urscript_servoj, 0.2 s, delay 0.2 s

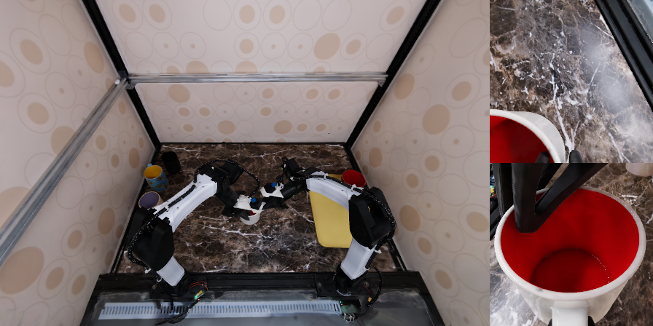R joints 27 104 73 -45 -60 -74, 259 -13 147, -29 83 -48, 95 32 -1, 15. L joints -33 93 78 -69 39 80, 204 50 172, -27 -58 -77, -91 42 0, 10. Camera -123 69 885, 63 -1 -77, -1 -100 1
servoj([0.4631, 1.8193, 1.2763, -0.7900, -1.0473, -1.2865]) # right
rq_move(215) # right
servoj([-0.5690, 1.6287, 1.3614, -1.1959, 0.6843, 1.3963]) # left
rq_move(227) # left

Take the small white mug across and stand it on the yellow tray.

servoj([0.4655, 1.8219, 1.2827, -0.8003, -1.0411, -1.2902]) # right
rq_move(255) # right
servoj([-0.5673, 1.6373, 1.3771, -1.2362, 0.6809, 1.3981]) # left
rq_move(150) # left
